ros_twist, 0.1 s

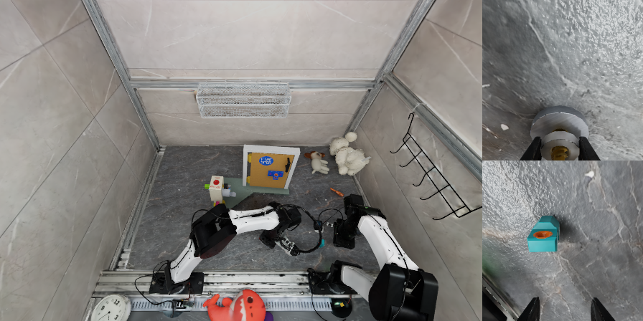R 147 -340 69, 0 -1 -100, 94 -33 1, 44. L 159 -66 30, 0 1 -100, -78 63 1, 29. Camera -120 63 901, 64 0 -77, 0 -100 0

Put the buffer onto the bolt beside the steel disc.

right_twist: {linear: {x: 0.000, y: 0.000, z: 0.000}, angular: {x: 0.00, y: 0.00, z: 0.00}}
right_gripper: {position: 0.044}
left_twist: {linear: {x: 0.004, y: 0.002, z: -0.005}, angular: {x: 0.00, y: 0.00, z: 0.00}}
left_gripper: {position: 0.000}
